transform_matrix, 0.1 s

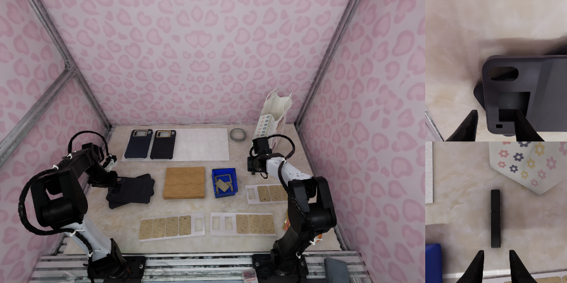R 401 -264 79, 49 -2 -87, -5 -100 0, 29. L 319 415 52, 5 -2 -100, -9 -100 1, 44. Camera -118 -55 890, 64 0 -77, -1 -100 0
right matrix: 0.869 -0.045 0.492 0.401 -0.038 -0.999 -0.025 -0.264 0.493 0.003 -0.870 0.079; gripper: 0.029
left matrix: 0.995 -0.088 0.054 0.319 -0.087 -0.996 -0.017 0.415 0.055 0.012 -0.998 0.052; gripper: 0.044

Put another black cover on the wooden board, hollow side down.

right gripper: 0.030
left matrix: 0.996 -0.080 0.035 0.320 -0.079 -0.997 -0.026 0.418 0.037 0.023 -0.999 0.034
